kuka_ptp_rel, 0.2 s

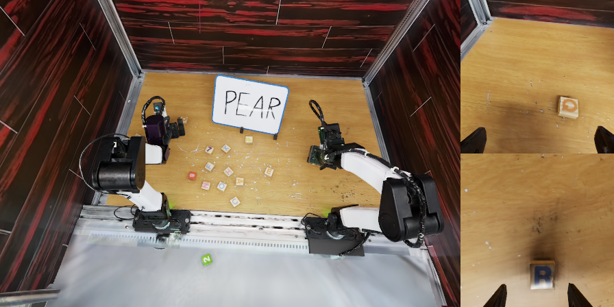R joints 12 73 33 -25 9 23, 264 -272 51, 41 -7 -91, -20 -98 -2, 56. L joints 3 88 22 39 -4 -3, 381 338 87, 88 12 -46, 15 -99 3, 94. Camera -173 49 889, 46 3 -89, 5 -100 0

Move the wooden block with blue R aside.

R: PTP_REL {A1 -0.07, A2 0.03, A3 0.08, A4 -0.07, A5 -0.01, A6 -0.07}
